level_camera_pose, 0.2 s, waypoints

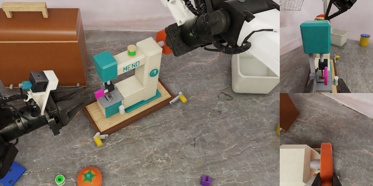R 94 447 486, -35 75 56, 85 0 53, 14. L -118 510 362, 85 0 53, 53 1 -85, 28. Camera 681, 3 81 59, 100 -4 0
R524612372465575556585500553014 L471627340585500553553501415028

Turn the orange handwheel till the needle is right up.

R522610375458561567584499553000 L471627340585500553553500415028
